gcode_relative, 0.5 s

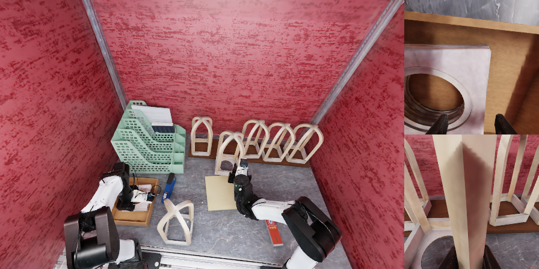R 418 -112 143, 98 -2 -17, -2 -100 -2, 21. L 208 383 58, 1 0 -100, -99 -13 -1, 45. Camera -78 53 872, 69 4 -72, 9 -100 3

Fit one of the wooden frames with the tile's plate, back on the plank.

T1 G91 G1 X54.7 Y-1.0 Z-3.3 A0.1 B0.2 C-0.1 S0.0
T2 G91 G1 X0.1 Y0.1 Z-3.0 A0.0 B0.0 C0.0 S45.3
